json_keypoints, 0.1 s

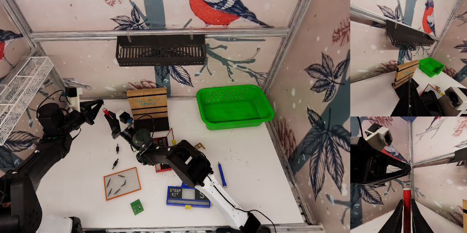R 427 218 232, 55 73 41, 81 -59 -3, 13. L 436 237 301, 79 -61 -6, -58 -78 25, 4. Camera -116 -58 876, 63 0 -77, -2 -100 -1
{"right": {"points": [361.4, 130.5, 182.5, 414.2, 227.4, 232.5, 440.5, 208.1, 231.4]}, "left": {"points": [341.2, 309.4, 307.4, 429.5, 227.3, 303.8, 443.2, 245.8, 297.8]}}

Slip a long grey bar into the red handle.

{"right": {"points": [361.4, 130.5, 182.5, 419.2, 223.6, 232.3, 435.4, 211.8, 231.6]}, "left": {"points": [340.1, 312.2, 298.9, 429.5, 231.6, 295.9, 441.1, 247.1, 290.8]}}
